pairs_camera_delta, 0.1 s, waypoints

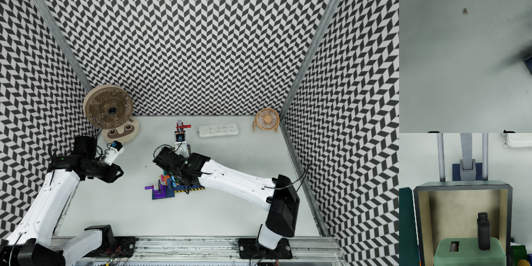R -67 108 744, -9 -10 99, 99 -9 8, 40. L -342 160 763, 19 28 94, 91 32 -27, 38. Camera 871, -1 -64 -77

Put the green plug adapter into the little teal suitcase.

R: position x=-4 y=-4 z=+10 rotation rx=+1.6 ry=+0.3 rz=+0.5 grip=-13 | L: position x=+1 y=+1 z=+0 rotation rx=-0.1 ry=-0.1 rz=+0.2 grip=+1
